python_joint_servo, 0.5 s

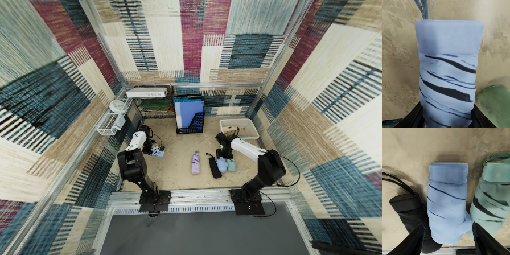R joints 26 92 62 -60 0 29, 244 -184 67, -1 0 -100, -4 -100 0, 68. L joints 11 97 75 -66 0 112, 301 364 93, -1 0 -100, -98 18 1, 48. Camera -112 59 889, 63 -1 -78, -2 -100 -1
right.servo_j([0.460, 1.605, 1.086, -1.052, 0.001, 0.501])
right.gripper.move(0.068)
left.servo_j([0.191, 1.699, 1.302, -1.161, 0.003, 1.956])
left.gripper.move(0.048)

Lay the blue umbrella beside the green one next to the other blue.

right.servo_j([0.436, 1.693, 1.029, -0.907, 0.001, 0.470])
left.gripper.move(0.034)
